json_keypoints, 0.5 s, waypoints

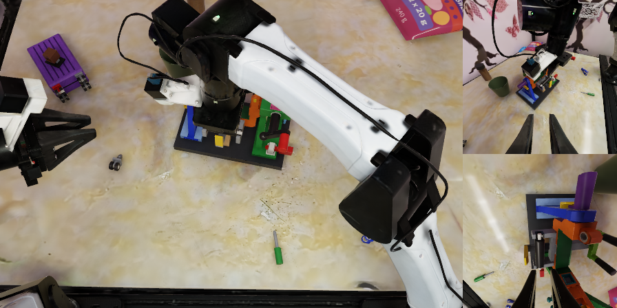R 319 36 147, 14 3 -99, 97 -20 14, 21. L 249 230 234, 44 -85 -30, -89 -46 0, 21. Camera -2 12 712, 41 1 -91, 1 -100 -1
{"right": {"points": [301.5, 32.4, 265.8, 298.9, 39.6, 144.3, 338.5, 31.4, 149.9]}, "left": {"points": [196.3, 331.5, 269.5, 231.0, 220.4, 233.7, 267.2, 239.3, 233.6]}}

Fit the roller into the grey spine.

{"right": {"points": [299.4, 36.2, 266.8, 294.7, 40.2, 145.3, 334.3, 32.1, 150.3]}, "left": {"points": [196.4, 331.5, 269.5, 230.9, 220.4, 233.7, 267.5, 239.4, 233.5]}}
